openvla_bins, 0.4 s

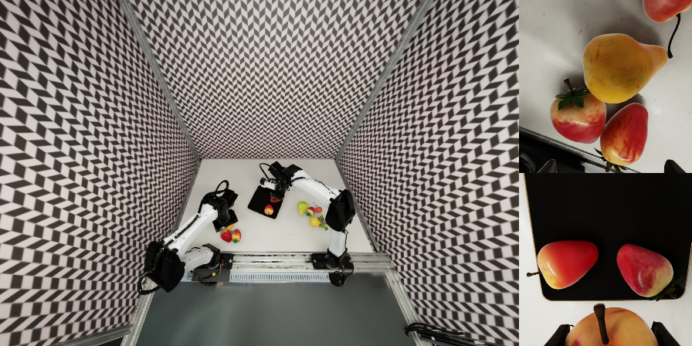R 95 129 845, -18 54 82, 41 -72 56, 48. L -170 275 769, 1 63 78, 87 -39 29, 67. Camera 882, -1 -63 -78

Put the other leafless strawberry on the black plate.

119 121 132 129 126 129 125 118 132 125 128 126 126 191
